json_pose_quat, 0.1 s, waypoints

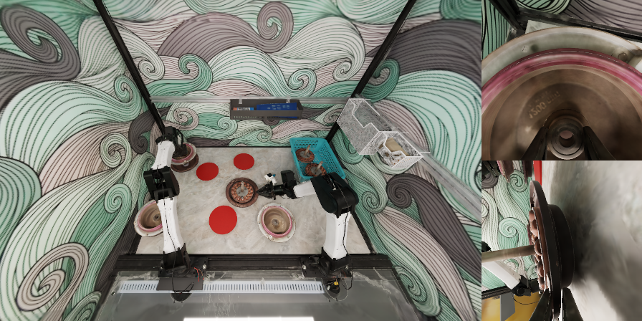R 346 -45 39, 3 95 -32, -2 -32 -95, 8. L 587 442 104, 47 11 -88, 22 -97 0, 37. Camera -55 60 795, 65 0 -76, 0 -100 0
{"right": {"position": [0.346, -0.045, 0.039], "rotation": [0.584, -0.812, 0.017, -0.006], "gripper": 0.008}, "left": {"position": [0.587, 0.442, 0.104], "rotation": [0.027, -0.963, -0.109, -0.245], "gripper": 0.037}}

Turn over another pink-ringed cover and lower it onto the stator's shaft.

{"right": {"position": [0.356, -0.030, 0.040], "rotation": [0.584, -0.812, 0.016, -0.007], "gripper": 0.000}, "left": {"position": [0.585, 0.441, 0.094], "rotation": [0.027, -0.965, -0.109, -0.236], "gripper": 0.000}}
